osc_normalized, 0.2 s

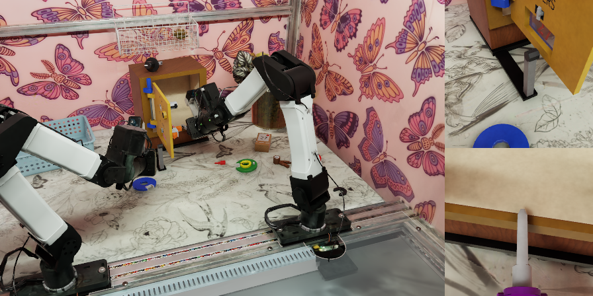R 459 -108 96, 78 24 -58, 28 -96 -1, 27. L 263 77 141, 86 -32 -39, -35 -94 1, 42. Camera -685 148 715, 82 -26 -51, -30 -95 0

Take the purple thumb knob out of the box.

[-0.184, -0.067, -0.026, -0.010, 0.002, -0.104, 1.00, 0.000, 0.000, 0.000, 0.000, 0.000, 0.000, 0.12]
